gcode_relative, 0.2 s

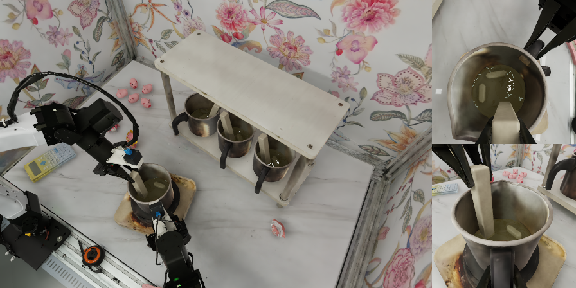R 202 -31 130, 53 79 -30, 83 -56 0, 18. L 235 77 180, 5 -61 -79, -99 -14 4, 23. Camera 51 -301 880, 47 28 -84, 51 -86 0

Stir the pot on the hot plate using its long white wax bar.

T1 G91 G1 X-1.5 Y1.0 Z0.0 A0.0 B0.0 C0.6 S0.0
T2 G91 G1 X-4.6 Y-25.0 Z0.2 A0.0 B-0.1 C-0.2 S0.0
